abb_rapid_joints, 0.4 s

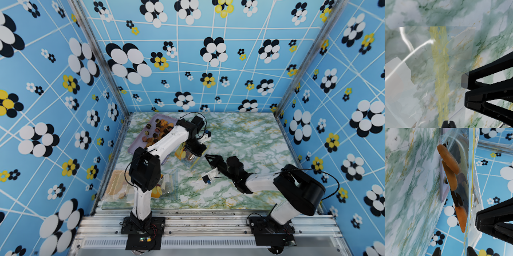R joints 44 92 27 50 -1 -103, 305 -14 114, 69 67 -27, 4 34 94, 23. L joints -34 113 101 -69 18 8, 309 30 134, -7 -34 -94, -68 -67 29, 2. Camera -117 67 886, 63 0 -77, 0 -100 -1
T_ROB_R: MoveAbsJ [43.6,92.5,26.9,49.9,-0.8,-103.1], vmax, fine, tool0;
T_ROB_R: g_MoveTo 22.8;
T_ROB_L: MoveAbsJ [-34.2,112.5,100.8,-69.4,18.5,8.0], vmax, fine, tool0;
T_ROB_L: g_MoveTo 2.0;

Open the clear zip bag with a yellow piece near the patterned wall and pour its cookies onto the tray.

T_ROB_R: MoveAbsJ [43.6,92.2,28.2,50.0,-0.8,-103.1], vmax, fine, tool0;
T_ROB_R: g_MoveTo 22.7;
T_ROB_L: MoveAbsJ [-34.3,112.7,101.0,-69.9,19.9,8.7], vmax, fine, tool0;
T_ROB_L: g_MoveTo 0.0;
